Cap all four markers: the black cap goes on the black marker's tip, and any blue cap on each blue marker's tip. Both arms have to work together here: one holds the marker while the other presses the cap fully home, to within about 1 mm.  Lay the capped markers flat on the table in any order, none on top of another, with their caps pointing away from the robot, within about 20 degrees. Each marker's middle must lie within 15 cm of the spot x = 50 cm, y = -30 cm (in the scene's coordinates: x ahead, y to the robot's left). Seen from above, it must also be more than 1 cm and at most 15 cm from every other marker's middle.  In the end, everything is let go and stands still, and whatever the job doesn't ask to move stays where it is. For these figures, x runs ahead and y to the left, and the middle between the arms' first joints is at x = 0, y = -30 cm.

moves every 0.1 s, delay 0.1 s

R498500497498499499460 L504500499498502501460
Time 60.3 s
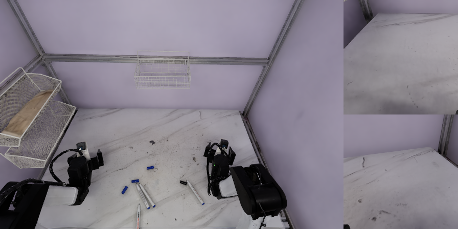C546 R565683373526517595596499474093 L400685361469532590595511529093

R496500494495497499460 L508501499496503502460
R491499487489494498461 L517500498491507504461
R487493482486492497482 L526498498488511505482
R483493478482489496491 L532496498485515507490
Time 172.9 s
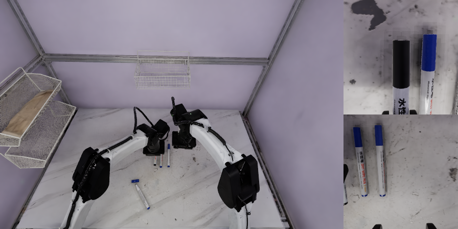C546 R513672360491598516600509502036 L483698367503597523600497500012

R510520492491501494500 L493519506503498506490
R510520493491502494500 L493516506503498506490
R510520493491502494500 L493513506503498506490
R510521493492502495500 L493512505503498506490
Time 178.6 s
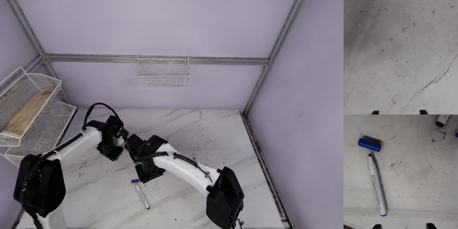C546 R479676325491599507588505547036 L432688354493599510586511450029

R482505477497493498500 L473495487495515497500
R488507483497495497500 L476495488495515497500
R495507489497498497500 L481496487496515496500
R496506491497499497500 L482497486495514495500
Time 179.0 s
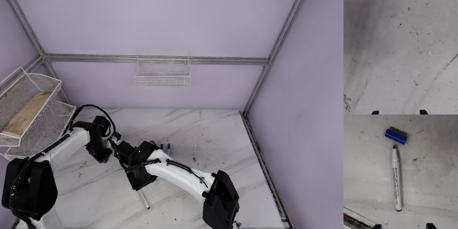C546 R473675319490599506584505554036 L421687351493600506579509440029

R496505491498499497500 L482496487496512495500
R496505491498498497500 L486495490497510496500
R497505492498498497500 L493497490497509496500
R499506494497499497500 L495497491497508496500
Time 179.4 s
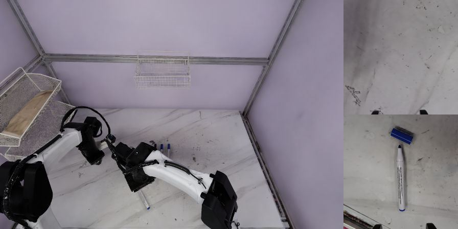C546 R471675317489599506583506555036 L414687348494600504573507433029

R501506495497500497500 L496497491497506496500
R502506495497500497500 L495497491497505496500
R502506495498500497500 L495497491497505495500
R502506496498500497500 L496497491497505495500
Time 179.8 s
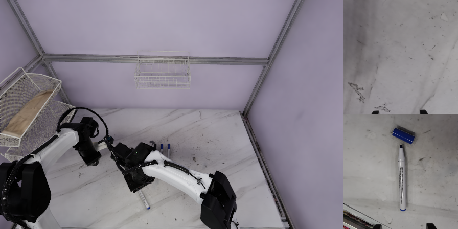C546 R471675317490599506583505556036 L411687348495600503570506429029

R502506496498500497500 L498497492497504495500
R501506496498500497500 L501497493498503496500
R501506495497500497500 L503497493498503496500
R501506495497500497500 L504497494499502496500
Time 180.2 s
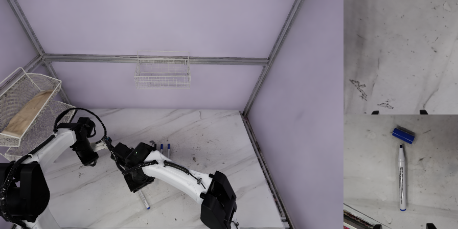C546 R471675317490599506583505556036 L409687347495600502568505427029

R501506495497500497500 L504497494499501496500
R501506496498500497500 L504497495499501496500
R501506496498500497500 L504497496499500496500
R501505496 L504497496499500496500
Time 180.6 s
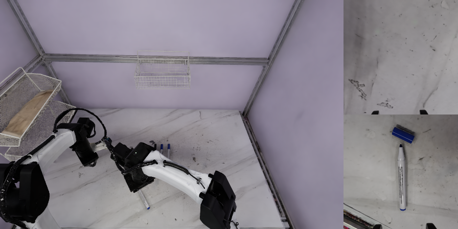C546 R471675317490599505583505556036 L409687346496600502567504426029

R501504497 L504497496499500496500
R501503497 L504497496499500496500
R501503498 L504497496499500496500
R501503498 L504497496499500497500
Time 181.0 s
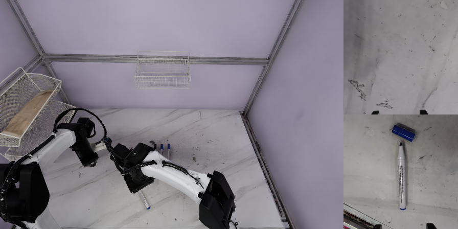C546 R471676316491600505583505556036 L409687346496600502567504426029

R501502498 L503498497
R501502498 L502499498
R501502498
R501502498
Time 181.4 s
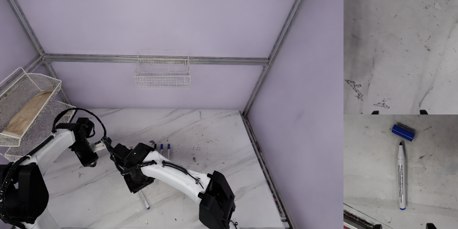C546 R471676316492600505583504556036 L410686346498600501568502426029

R501502498
R501502499
R500502499
hold
hold
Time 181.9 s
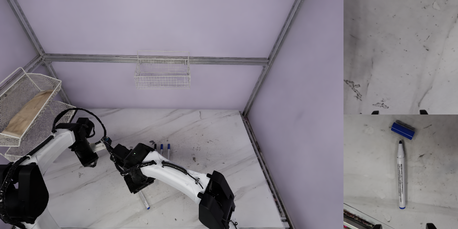C546 R472676316492600504583504556036 L410686345499600501568502426029

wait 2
R499509501502501501505
R498518501504500502505
R497532501507500503500
R494537503510500505500
